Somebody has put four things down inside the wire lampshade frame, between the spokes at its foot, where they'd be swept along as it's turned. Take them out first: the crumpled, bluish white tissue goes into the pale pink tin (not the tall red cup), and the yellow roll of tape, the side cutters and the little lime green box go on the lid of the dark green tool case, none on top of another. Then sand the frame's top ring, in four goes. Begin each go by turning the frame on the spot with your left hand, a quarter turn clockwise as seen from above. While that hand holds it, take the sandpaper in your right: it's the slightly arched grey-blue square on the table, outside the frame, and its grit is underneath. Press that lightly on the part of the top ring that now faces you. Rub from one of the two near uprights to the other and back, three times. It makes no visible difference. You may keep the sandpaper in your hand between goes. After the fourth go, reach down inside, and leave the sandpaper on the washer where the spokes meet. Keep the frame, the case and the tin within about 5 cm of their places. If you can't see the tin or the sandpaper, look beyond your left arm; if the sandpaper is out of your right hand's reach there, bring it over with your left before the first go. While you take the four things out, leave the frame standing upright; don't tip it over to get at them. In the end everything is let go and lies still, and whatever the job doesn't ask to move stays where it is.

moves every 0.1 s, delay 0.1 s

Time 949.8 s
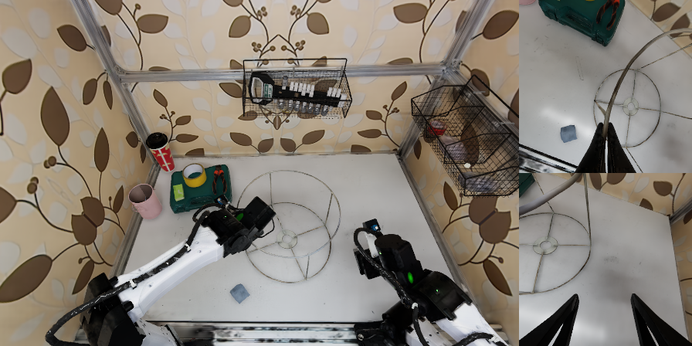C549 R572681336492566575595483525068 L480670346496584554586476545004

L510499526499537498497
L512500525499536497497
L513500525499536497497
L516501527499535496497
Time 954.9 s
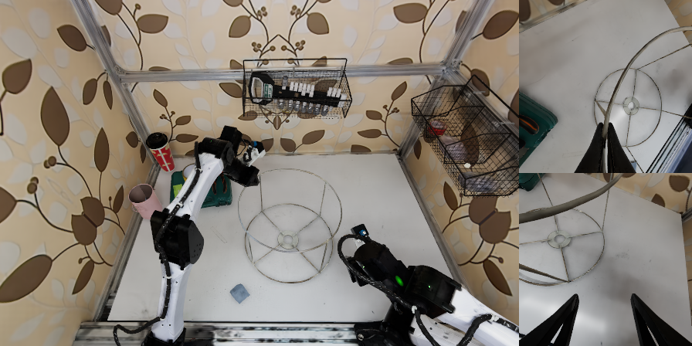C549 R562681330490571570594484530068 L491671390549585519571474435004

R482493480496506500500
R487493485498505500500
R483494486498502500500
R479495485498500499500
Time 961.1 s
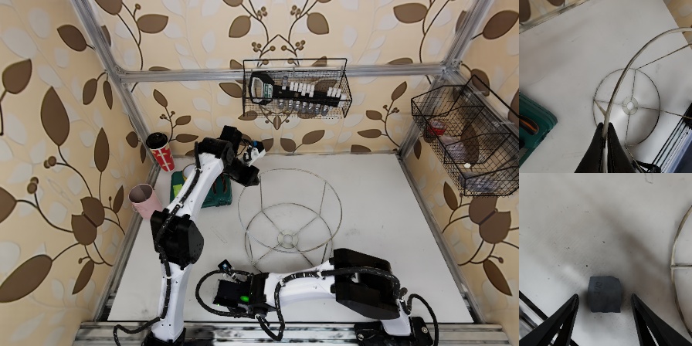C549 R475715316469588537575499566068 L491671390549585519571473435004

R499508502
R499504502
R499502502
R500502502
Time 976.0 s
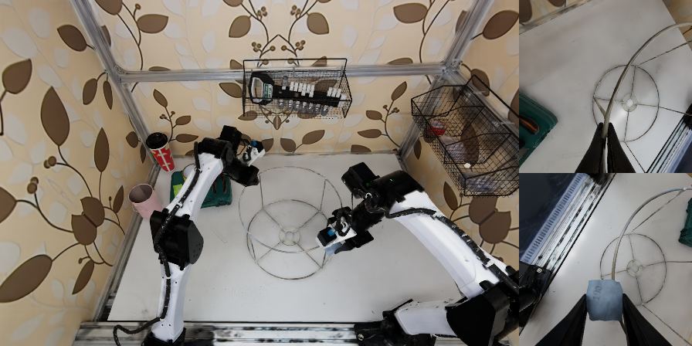C549 R540664330453588489453485587043 L490670390549585520572473436004

R501499511501499503490 L502500498
R501500512 L502500497
R501501513502500501490 L502500497
R500502512 L502500497
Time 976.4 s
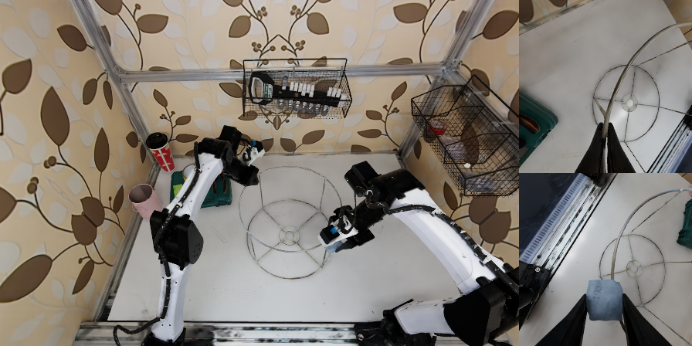C549 R541665331451586488453485587043 L490671391549585520572474436004

R498502510501502501490 L502499497
R496502509499504501490 L502499497
R496502509499504501490 L502499497
R496503508499503501490 L502499497
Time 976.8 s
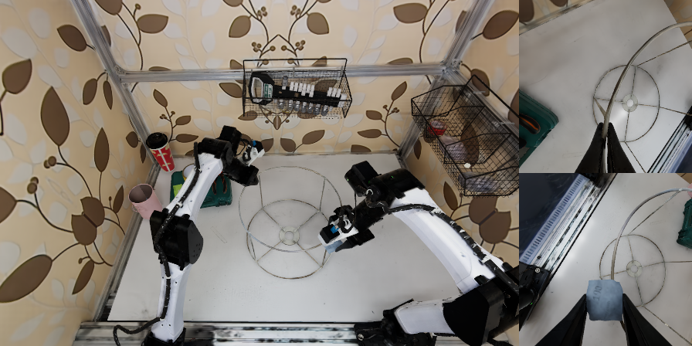C549 R541665332451586488454486587043 L490671391549585520572474436004

R496503508 L501499497
R496505508 L501499498
R500500500500500500490 L501499497
L501500497
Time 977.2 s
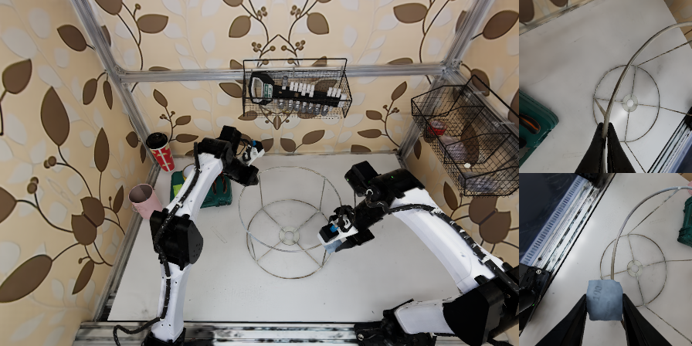C549 R541665331450586488455486588043 L490671391549585520572474436004

L501499498
R500500502 L501500498
R500500502 L501499498
R500500502 L501499498
L501500498
L501500498
L500500498
L500500498
L500500498
L501500498
L501500498
L501500498
L500500498
hold
hold
L501500498
L501500498
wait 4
R487499504496505505490
R474498508492511510490
R466499507490519510490
R460501505491524509490
R457500505494528507490 L504500499
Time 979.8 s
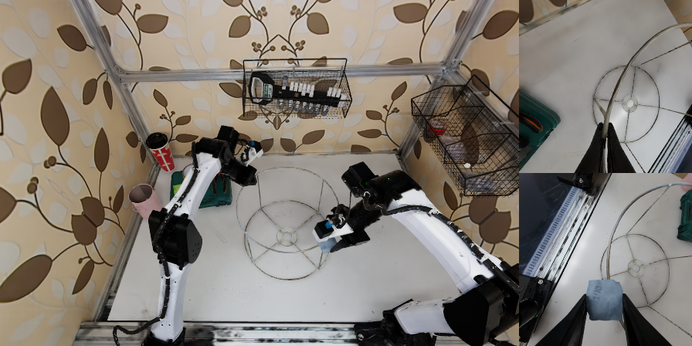C549 R537665331446584487464491593043 L488671391549585519571474434004

R456498506496531505490 L507499500499497499497
R455497508497533503490 L507499500498496499497
R455497509496535503490 L506499500497495499497
R454497511496534503490 L505499500497494498497
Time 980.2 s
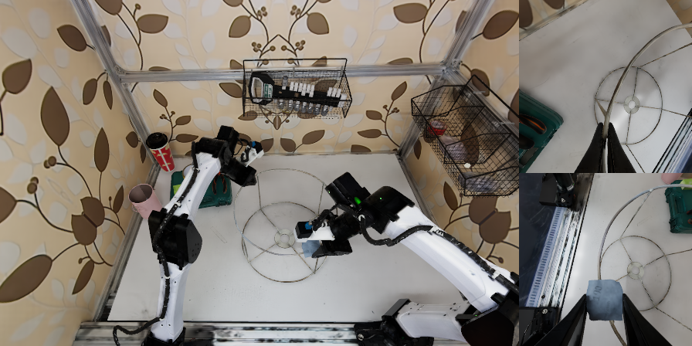C549 R526665328444583497487494599043 L489671390549585520568477431004

R454496513496534504490 L503500500496494498497
R453496516496530505490 L501501501496493498497
R451495517496526506490 L500500501496493498497
R448494520497523508490 L500501501496493498497
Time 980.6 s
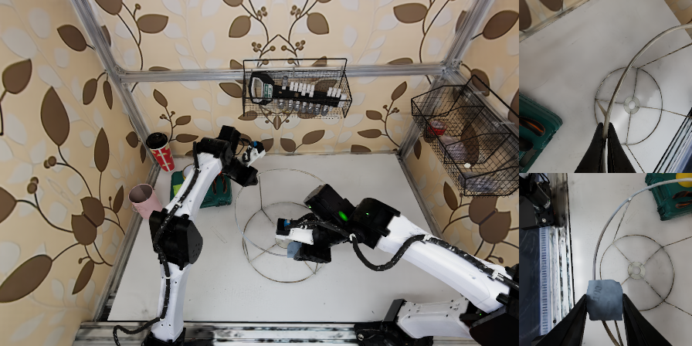C549 R516665327447584509514498599043 L490670390549585520568477430004

R448491521497521509490 L500501500496493498497
R450491525498521510490 L500501499495494498497
R449491528498521511490 L500501498495493498497
R454489529499521511490 L499500499496495499496
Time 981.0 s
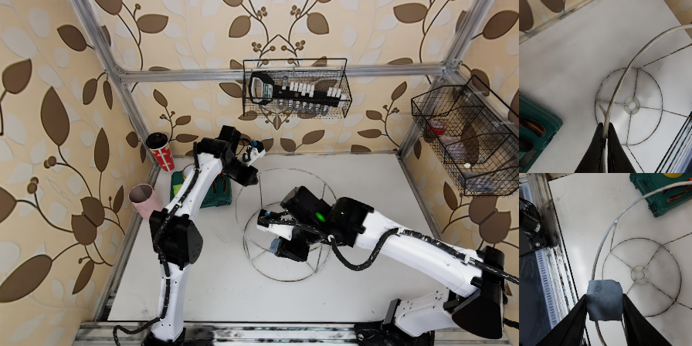C549 R504665331448584515533503594043 L490670391549585521569477431004

R459489529499520510490 L497501499496496499497
R468489524500515509490 L496501499497496500497
R472488523501514509490 L496501499497497500497
R476488520501512508490 L496501500
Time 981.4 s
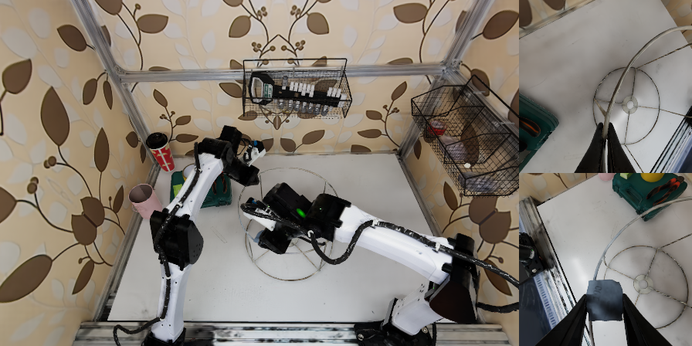C549 R496665337448583522548507587043 L491670391550584520571474434004

R476489521502511508490 L496501500
R478490517501509507490 L496500501
R481494514501507505490 L497500502
R482498514500505504490 L497501502
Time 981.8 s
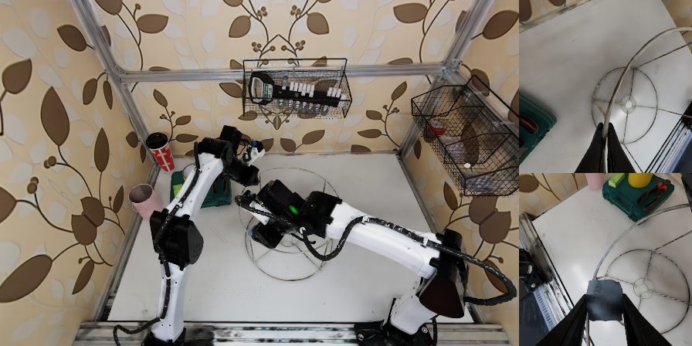C549 R491665342448581527557509582043 L491670390549585519572473436004

R484499511500504503490 L497502502
R487499505498501501490 L498502502
R492500500496499498490 L498503502
R494502496494497496490 L499503502
